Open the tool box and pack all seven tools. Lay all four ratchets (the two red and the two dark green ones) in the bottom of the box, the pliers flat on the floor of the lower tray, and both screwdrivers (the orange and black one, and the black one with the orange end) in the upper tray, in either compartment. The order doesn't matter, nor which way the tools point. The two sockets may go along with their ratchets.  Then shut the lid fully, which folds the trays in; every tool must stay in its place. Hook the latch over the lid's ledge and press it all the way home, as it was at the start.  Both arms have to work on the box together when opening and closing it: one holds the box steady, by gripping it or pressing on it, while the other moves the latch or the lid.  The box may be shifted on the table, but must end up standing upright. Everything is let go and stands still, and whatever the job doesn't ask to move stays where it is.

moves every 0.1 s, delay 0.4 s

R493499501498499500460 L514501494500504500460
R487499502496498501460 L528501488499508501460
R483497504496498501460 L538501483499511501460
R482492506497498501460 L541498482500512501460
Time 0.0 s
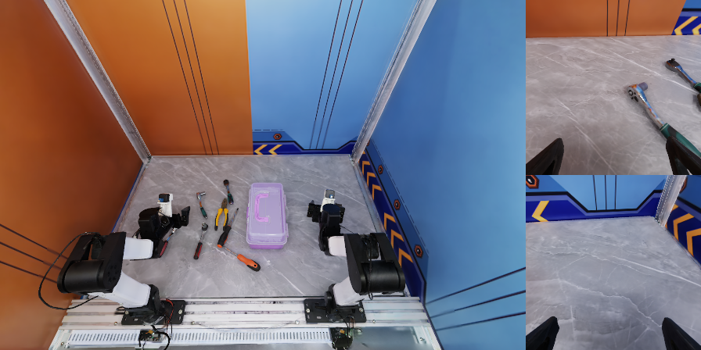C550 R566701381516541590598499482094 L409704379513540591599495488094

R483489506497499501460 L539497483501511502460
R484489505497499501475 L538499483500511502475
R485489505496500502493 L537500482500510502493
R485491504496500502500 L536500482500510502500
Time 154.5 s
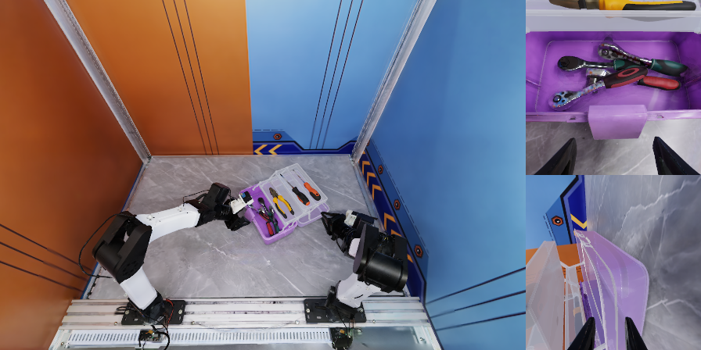C550 R563707369454538580513592463027 L483705366559575528546497411070

R503496507501502497500 L507499506
R503496506501501497500 L506497506
R503496506501501497500 L506494507
R503496506501501497500 L506493507
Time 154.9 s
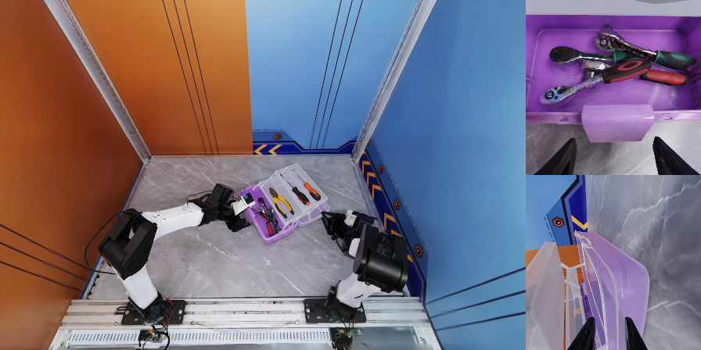C550 R564707370454538580513592464027 L483708366557578526546496411070

R503496506501501497500 L506493507
R503496506501501497500 L506493506
R503496506501501497500 L506494506
R502497505 L505495505
R501499502 L503496504
L503496504
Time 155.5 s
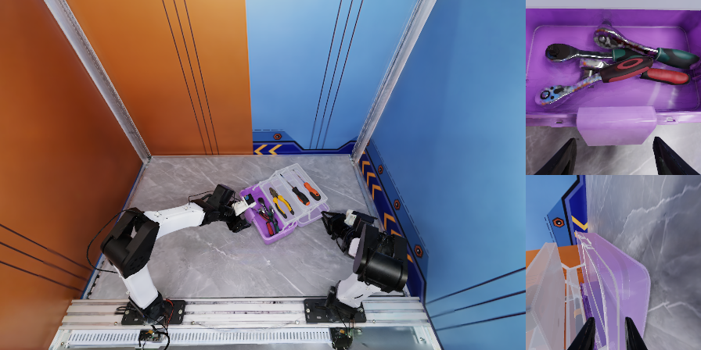C550 R564707370454538580513592464027 L484709366557578526546497411070

L503496504
L503496504
L503496504
L503496504
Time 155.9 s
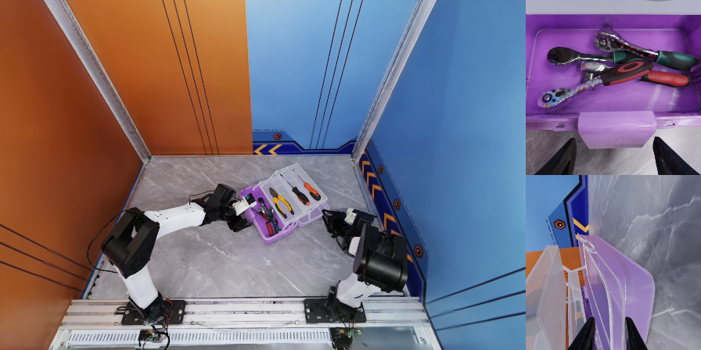C550 R564706371455538581514592464027 L484708366556578527546497411070

L503497503
L502499502
hold
hold
hold
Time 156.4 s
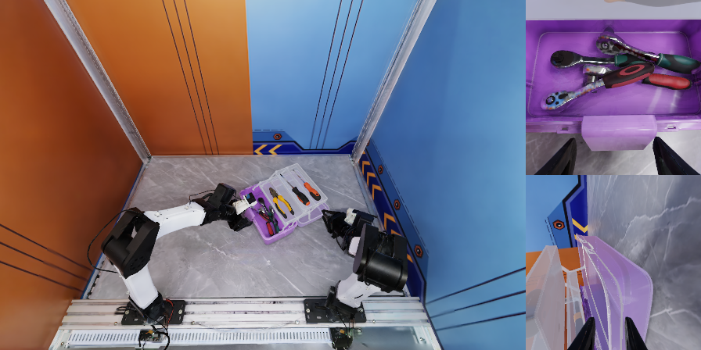C550 R564706371456539581515592464027 L485707367556578528546499411070

hold
hold
hold
hold
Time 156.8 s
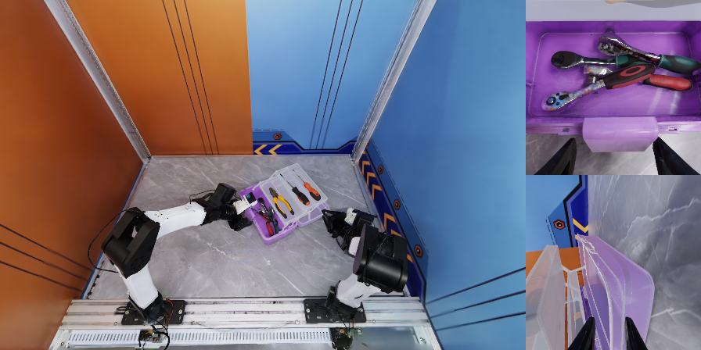C550 R564706371456539581515592464027 L485708367556578528547499412070

hold
R500500500500500500494 L500500500500500500494
R500500501500500500494 L500500500500500500494
R500500501500500500488 L500500500500500500488
R500500501500500500488 L500500500500500500488
R500500500500500500490 L500500500500500500488
R500500501500500500494 L500500500500500500488
R500497501502499498495 L500500500501500499488
R500493501504498497500 L498500501501500498488
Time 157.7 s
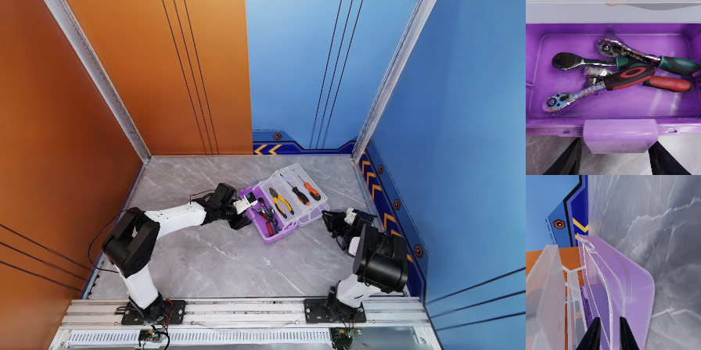C550 R564706371456539581515592464011 L485708367556578528547499412055

R500487501506497493500 L498500501503500494488
R500483501508495490500 L498500501504500491494
R499476500512492485504 L498499500506500488494
R498472500514490482500 L497497500507500486494
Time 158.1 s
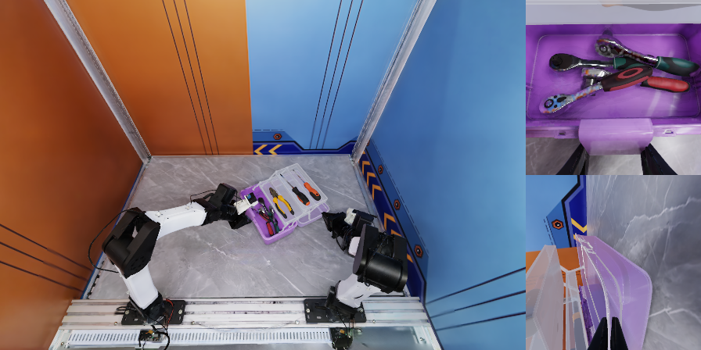C550 R564707371456540581516592464004 L485708367557578528546499411046

R495468500517488479500 L496496499508500484504
R493466499518486477500 L495496499508500484500
R491466498519486476500 L495496500508499484500
R489467497519486475500 L496496500508499484500
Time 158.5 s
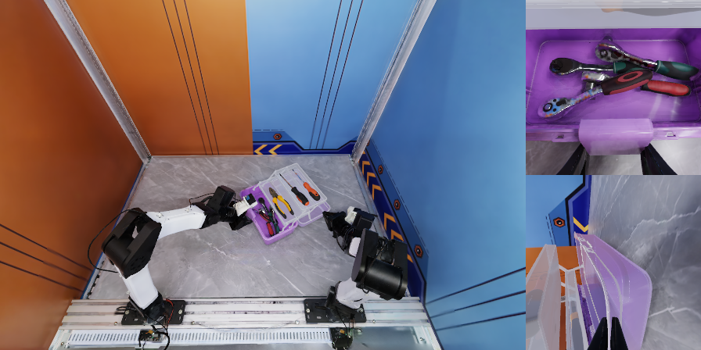C550 R565703371458540581526591469004 L486708367563571531545499411046

R487468496519486475500 L496496500507499485500
R486470495518486475500 L497497500506499486500
R484473494517487475500 L497498501505500489500
R483474494517487475500 L497498501504500491500
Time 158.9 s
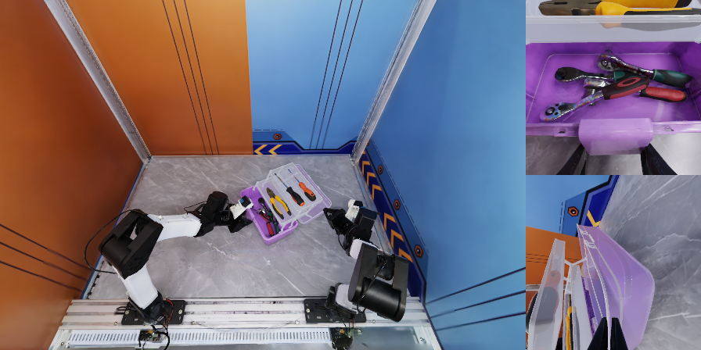C550 R563694370458537583547587485004 L486708367573558536545499411046

R482476493517487475500 L497497501503500493500
R480478493517488475500 L496497501502500495500
R479480492517488475500 L496497500501500496500
R478482491516489475500 L496497500501500497500
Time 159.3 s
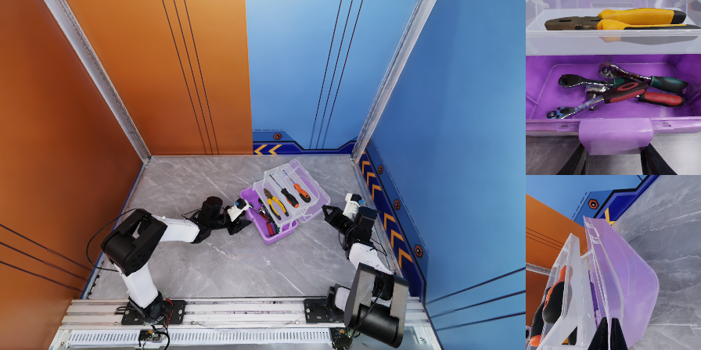C550 R559687368458534584567574504004 L486708367578548539545499411046

R477485490516489476500 L496498499
R477487489516490477500 L496498499
R477489489516490477500 L496498499
R476491489516491477500 L497499498
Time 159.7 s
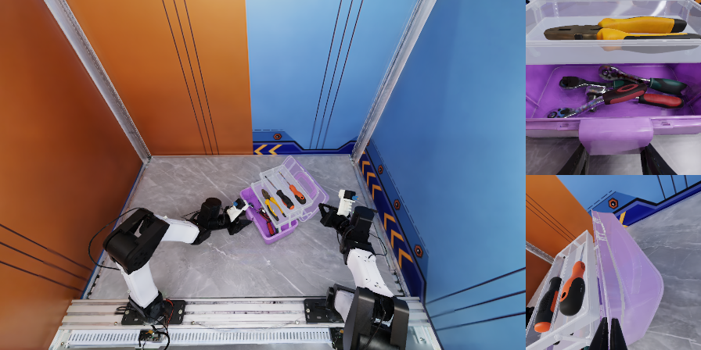C550 R554680365457532585582554521004 L486708367579546540546499411046

R476493489515491477500 L497499498
R476495489514491477500 L497499498
R476498489513492477500 L497499498
R476500489513492477500 L497499498
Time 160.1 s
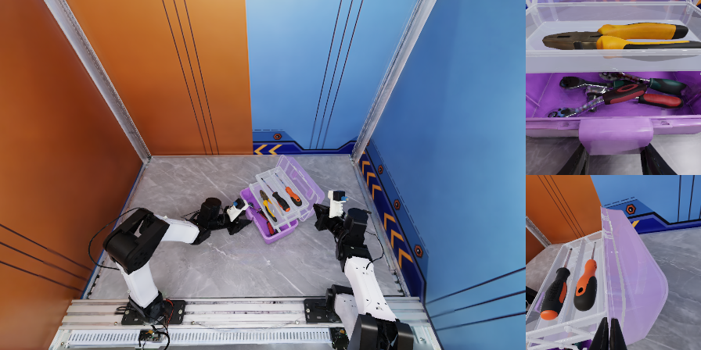C550 R547676362457529585589528536003 L486708368579546540546499411046

R476502489513493477500 L497499498
R477504490512493478500 L498499498
R477506490512493478500 L498500498
R477508490512493477500 L498500499
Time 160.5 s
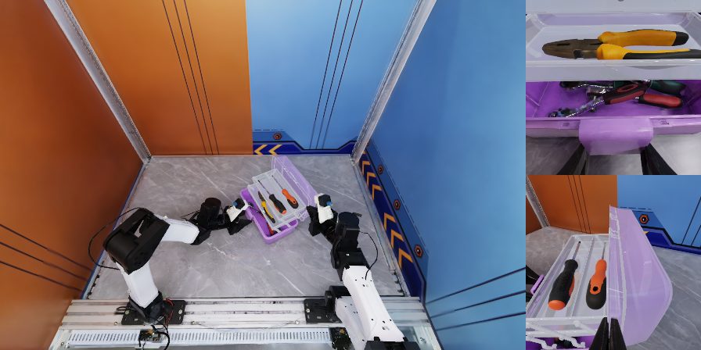C550 R539675358457528585589499546003 L486707368580545541546499411046

R477510490512492477500 L498501498
R478512490512492476500 L499501498
R479513491510492476500 L499501498
R480514491510492476500 L499501498
